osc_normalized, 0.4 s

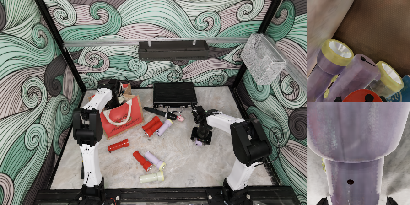R 281 -216 20, -1 0 -100, -35 -94 0, 59. L 454 267 83, 16 3 -99, -43 -90 -10, 36. Camera -161 25 879, 66 2 -75, -1 -100 -3

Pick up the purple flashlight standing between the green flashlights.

[-0.002, 0.000, 0.000, 0.000, 0.003, 0.000, -0.28, 0.008, 0.008, 0.002, 0.011, -0.014, 0.002, 0.61]
